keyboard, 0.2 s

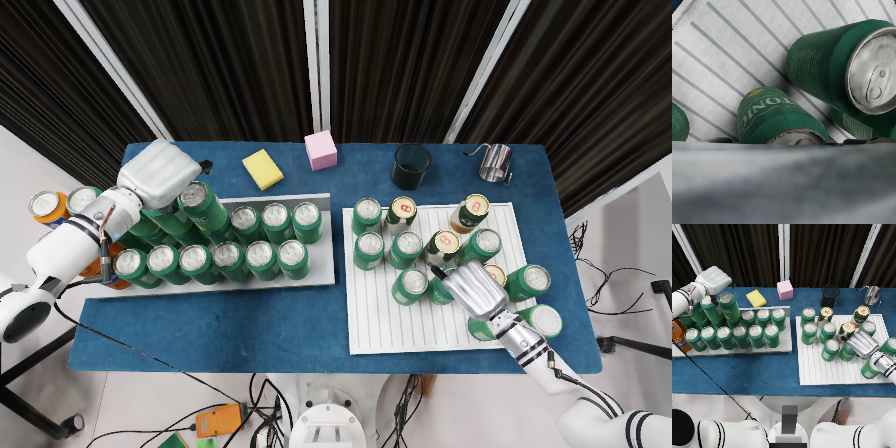R 250 754 169, -19 96 19, -69 -27 67, 85, tips -28 78 137, -35 147 143, -42 84 99, -60 84 95, -65 80 62. L -262 574 299, 9 99 11, 62 -14 77, 76, tips 19 80 136, 31 144 144, 34 83 89, 46 79 72, 62 74 65. Camera 861, 0 93 38, 100 0 0

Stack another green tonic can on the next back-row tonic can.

R> d1 f1 z8 L> r6 z8
